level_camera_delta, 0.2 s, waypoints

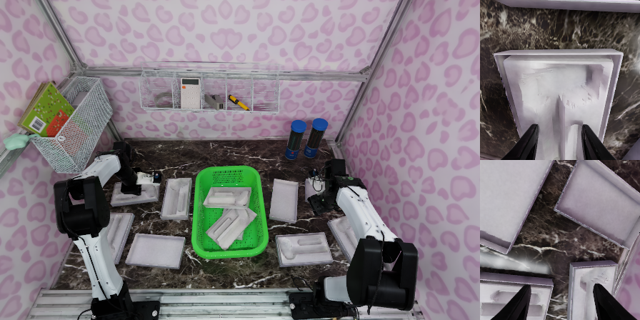R 305 750 414, 10 95 28, 94 -19 30, 61. L -415 830 535, 0 99 16, 12 16 -98, 44. Camera 876, 1 77 64, 100 -1 0

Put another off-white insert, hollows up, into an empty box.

R449489507493481500464 L512465490497493497499
